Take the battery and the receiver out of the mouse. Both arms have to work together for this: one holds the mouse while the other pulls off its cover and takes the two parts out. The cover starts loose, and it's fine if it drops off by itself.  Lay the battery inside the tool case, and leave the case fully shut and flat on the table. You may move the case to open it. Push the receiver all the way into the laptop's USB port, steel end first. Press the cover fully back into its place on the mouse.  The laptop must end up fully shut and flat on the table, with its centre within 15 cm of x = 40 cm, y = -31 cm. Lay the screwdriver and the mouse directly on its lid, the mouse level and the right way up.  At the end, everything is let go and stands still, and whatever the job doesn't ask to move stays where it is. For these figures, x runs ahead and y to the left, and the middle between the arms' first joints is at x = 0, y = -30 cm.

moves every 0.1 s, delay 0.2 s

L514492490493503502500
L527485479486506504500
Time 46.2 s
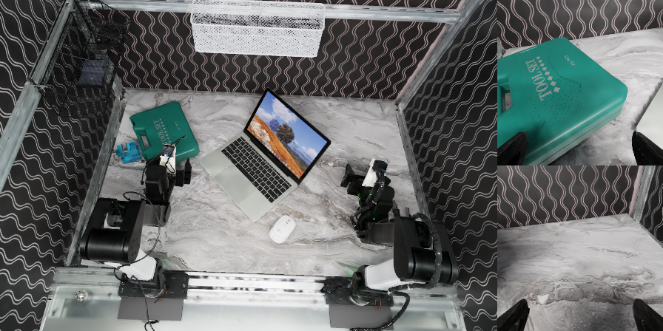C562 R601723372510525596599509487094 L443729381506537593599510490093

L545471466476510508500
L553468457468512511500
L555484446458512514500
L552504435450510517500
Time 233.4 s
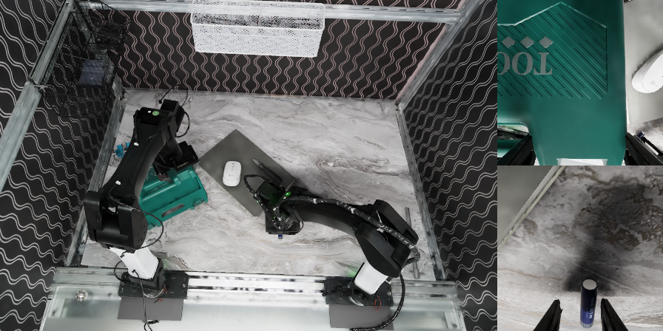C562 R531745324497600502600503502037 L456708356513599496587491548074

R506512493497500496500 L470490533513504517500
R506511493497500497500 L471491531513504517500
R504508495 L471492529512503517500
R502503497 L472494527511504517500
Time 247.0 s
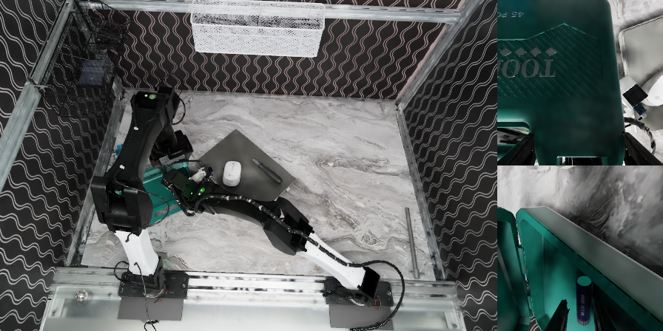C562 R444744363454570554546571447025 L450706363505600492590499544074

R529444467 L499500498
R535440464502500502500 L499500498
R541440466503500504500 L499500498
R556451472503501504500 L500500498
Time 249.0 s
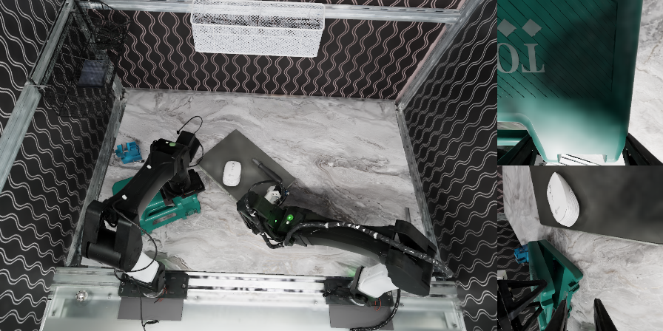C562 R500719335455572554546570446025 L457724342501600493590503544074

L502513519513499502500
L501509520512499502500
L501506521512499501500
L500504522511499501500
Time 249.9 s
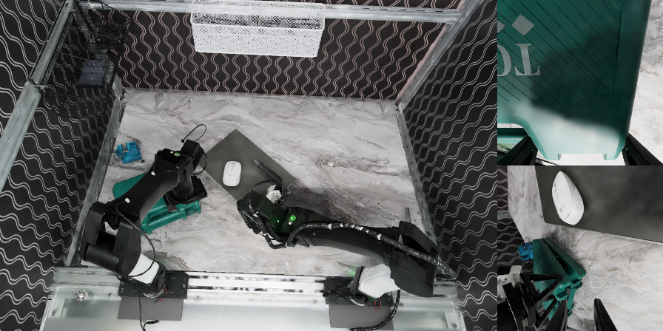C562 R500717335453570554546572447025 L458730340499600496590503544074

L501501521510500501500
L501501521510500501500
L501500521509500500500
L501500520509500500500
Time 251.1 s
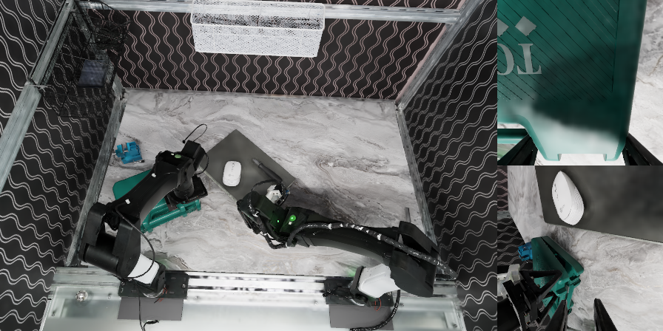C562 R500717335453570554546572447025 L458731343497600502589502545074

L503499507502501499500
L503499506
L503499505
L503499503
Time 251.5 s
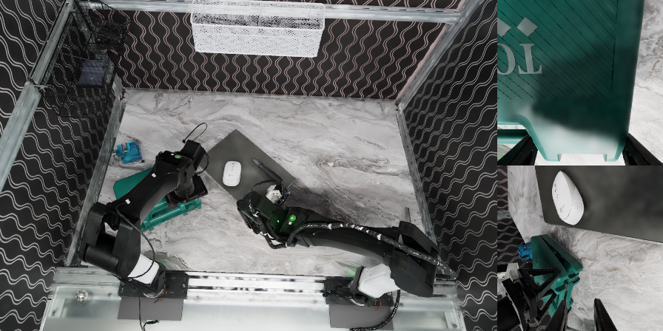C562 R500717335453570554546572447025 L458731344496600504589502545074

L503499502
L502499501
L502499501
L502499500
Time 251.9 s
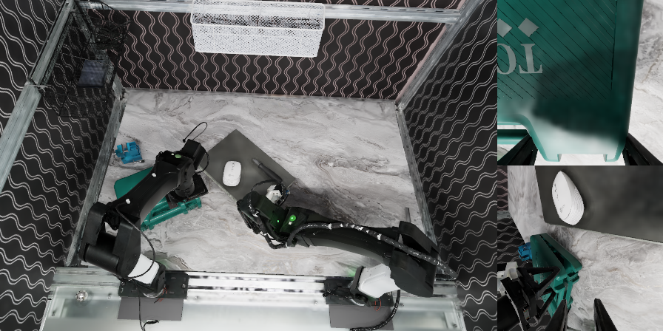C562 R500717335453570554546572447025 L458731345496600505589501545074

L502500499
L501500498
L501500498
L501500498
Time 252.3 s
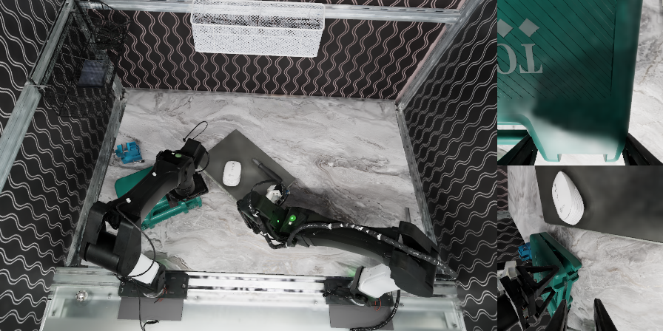C562 R500717335453570554546572447025 L458731346496600506590501545074

L502502496500500499490
L502503495
L501506493501500499490
L501508489
L500510486501500500490
L501511485
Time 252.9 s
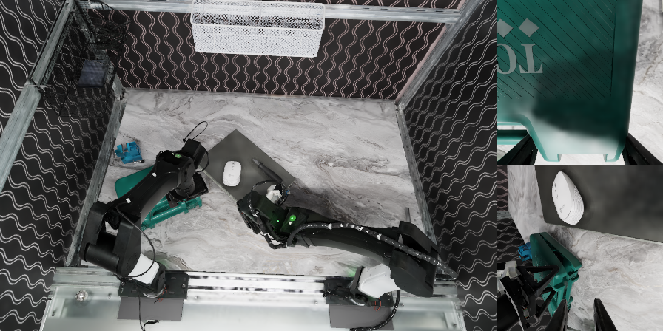C562 R500717335453570554546572447025 L458731346496600506589500545074

L501511483500501499490
L502511482500500499490
L502511480498500498490
L502511478495500498490
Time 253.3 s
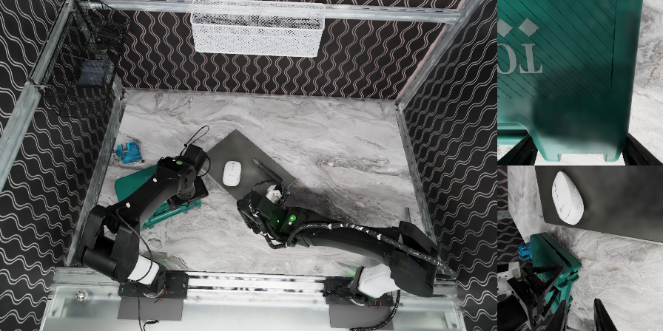C562 R500717335453570554546572447025 L458734345494599511590500544074

L502509475492499497490
L502509473490499497490
L501510471489499497490
L501511468487499498490
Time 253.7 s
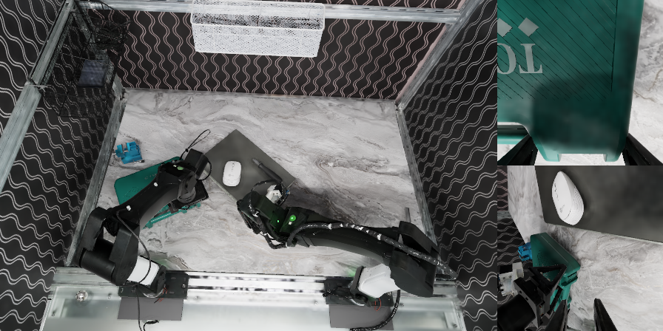C562 R500717335453570554546572447025 L457736345493599515590500543074

L500512467486500498490
L499512465485499498490
L498513464485499498490
L499514463484499499490
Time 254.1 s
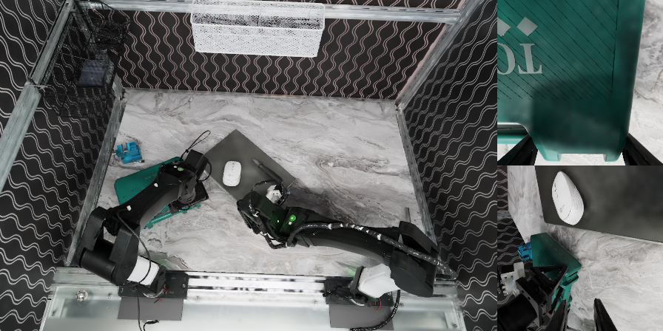C562 R500717335453570554546572447025 L457737345493599515590500543074

L499514463484499499490
L499513463484499499490
L498513463484499499490
L498513464484499499490
L498513464484499499490
L498514463484499499490
L498513463484499499490
L498513463484499499490
L498513464484499499490
L498513464484499499490
L498511470487499499490
L499509476489499499490
L500506482492500499490
L501504487494500499490
L502502493497500499490
L502500499499500499490
L502500499499500499520
L502500498499500499520
L502500498499500499514
L503498497
L503498497
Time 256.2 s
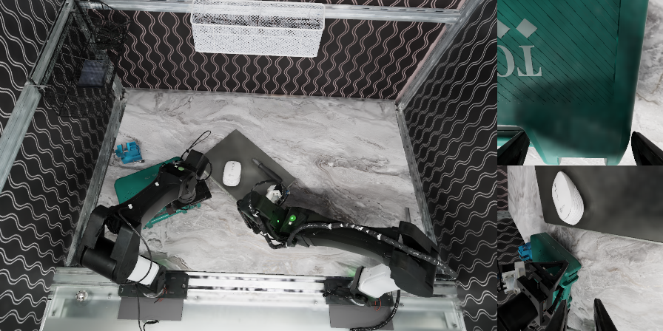C562 R500717335453570554546572447025 L457737345492599514590501543092

L504498496
L504498496
L503498496
L503487497
L502476497
L502460498
L501450496
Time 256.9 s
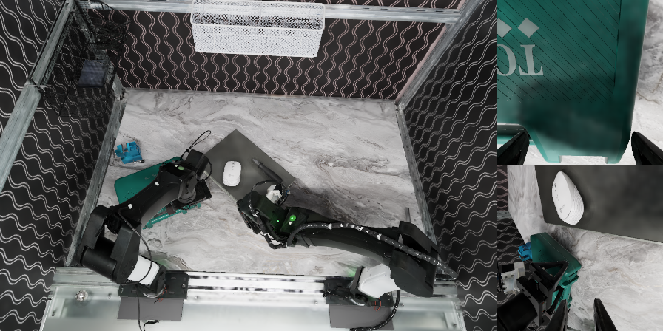C562 R500717335453570554546572447025 L457736345492599514590501543092

L499449493
L498454490497500500500
L496466487495500500500
L496474486495500501500
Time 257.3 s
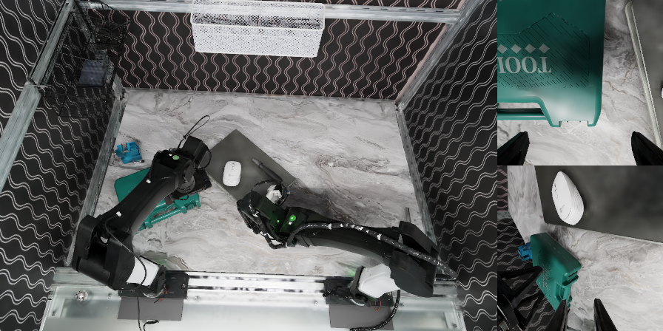C562 R500717335453570554546572447025 L459720348494598518590498543092

L497486487495500500500
L497493489496500500500
L498498492
L499498495
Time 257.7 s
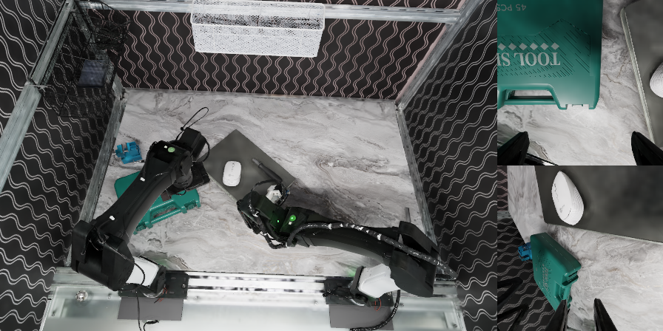C562 R500717335453570554546572447025 L458712347493599516590499543092

L499498497
L500498498
L500498498
L500498499
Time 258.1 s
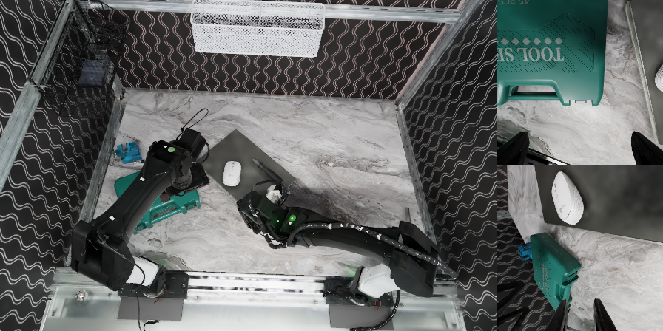C562 R500717335453570554546572447025 L458712345493599513590501543092

L500498499
hold
hold
hold
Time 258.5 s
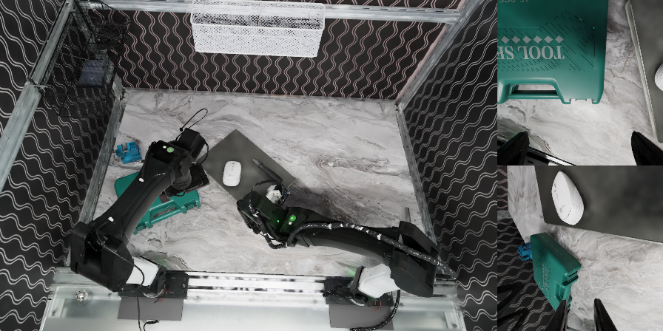C562 R500717335453570554546572447025 L458712344494599513590500543092

hold
hold
hold
hold
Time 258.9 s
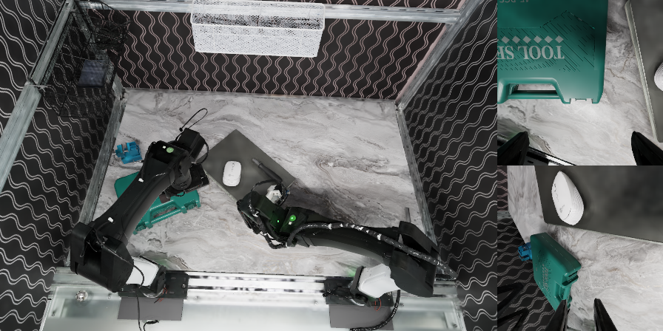C562 R500717335453570554546572447025 L458712344494599513590500543092

hold
hold
hold
hold
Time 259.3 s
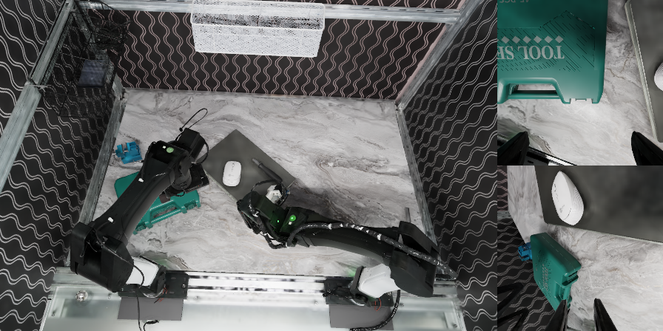C562 R500717335453570554546572447025 L458712344494599513590500543092

hold
hold
hold
hold
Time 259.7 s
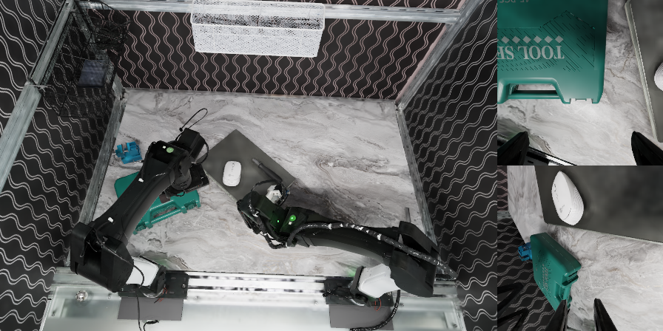C562 R500717335453570554546572447025 L458712344494599513590500543092

done
